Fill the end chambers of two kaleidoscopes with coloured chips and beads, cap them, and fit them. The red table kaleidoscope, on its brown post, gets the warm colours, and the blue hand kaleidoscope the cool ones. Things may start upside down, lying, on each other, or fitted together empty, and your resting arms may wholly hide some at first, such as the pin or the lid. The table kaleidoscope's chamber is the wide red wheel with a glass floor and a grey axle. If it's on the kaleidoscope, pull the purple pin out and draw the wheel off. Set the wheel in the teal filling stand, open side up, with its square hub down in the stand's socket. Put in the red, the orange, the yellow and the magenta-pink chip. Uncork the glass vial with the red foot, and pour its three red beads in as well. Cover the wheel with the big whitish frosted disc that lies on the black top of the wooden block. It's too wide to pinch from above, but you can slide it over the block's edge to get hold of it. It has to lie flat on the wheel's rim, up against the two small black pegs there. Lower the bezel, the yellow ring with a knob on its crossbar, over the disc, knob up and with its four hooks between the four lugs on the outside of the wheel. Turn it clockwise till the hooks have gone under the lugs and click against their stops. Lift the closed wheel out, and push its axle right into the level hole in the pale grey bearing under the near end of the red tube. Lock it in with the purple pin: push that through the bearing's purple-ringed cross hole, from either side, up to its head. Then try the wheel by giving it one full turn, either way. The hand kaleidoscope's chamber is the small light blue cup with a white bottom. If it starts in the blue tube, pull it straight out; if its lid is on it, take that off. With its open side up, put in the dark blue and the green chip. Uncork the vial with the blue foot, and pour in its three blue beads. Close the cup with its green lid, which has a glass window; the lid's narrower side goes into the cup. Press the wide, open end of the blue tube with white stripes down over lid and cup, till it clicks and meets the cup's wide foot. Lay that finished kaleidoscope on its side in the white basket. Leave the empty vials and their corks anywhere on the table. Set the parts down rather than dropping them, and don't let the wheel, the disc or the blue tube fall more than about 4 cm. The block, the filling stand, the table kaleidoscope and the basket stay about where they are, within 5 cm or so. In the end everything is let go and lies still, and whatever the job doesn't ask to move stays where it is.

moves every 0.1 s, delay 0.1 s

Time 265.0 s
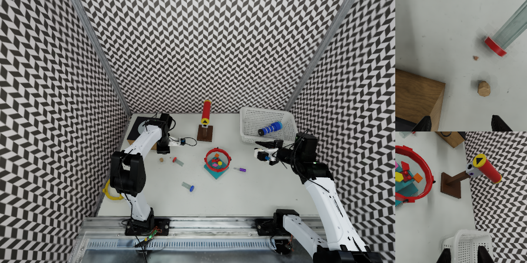C552 R564653350435542563509422562027 L448693373494597521521522405060

L473455536521460473505
L473456539522459473505
L472460541523459473505
L470462543524459473500
L468466545525459474500
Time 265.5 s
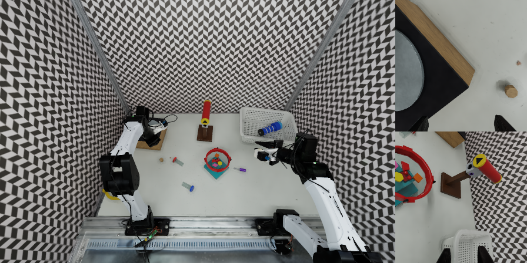C552 R564653350435542563509422562027 L433686382505593537572522435066

L467469547525458474500
L466476546524458474500
L465485543522458474500
L468496538519461475500
L471503534516464476500
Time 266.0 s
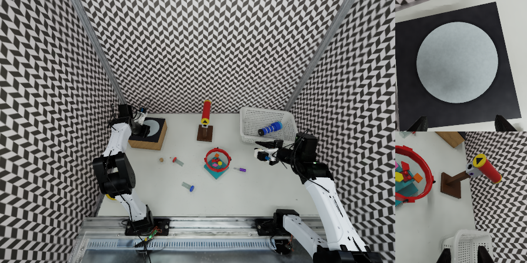C552 R564653350435542563509422562027 L420682393504582556598509480066

L477502529514470480500
L480497527513475484500
L486493522512482489500
L490491518511487492500
L494491514509492495500
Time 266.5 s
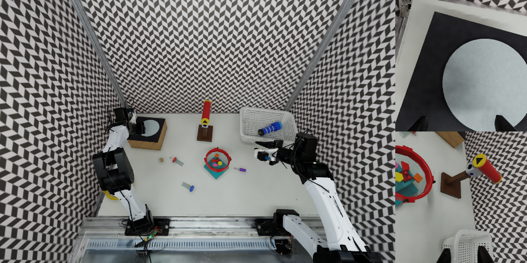C552 R564653350435542563509422562027 L413687399500577563598488515066

L496491512508495497500
L498492511507497499500
L498492510506498500500
L498493509506499500500
L498493509506499500500
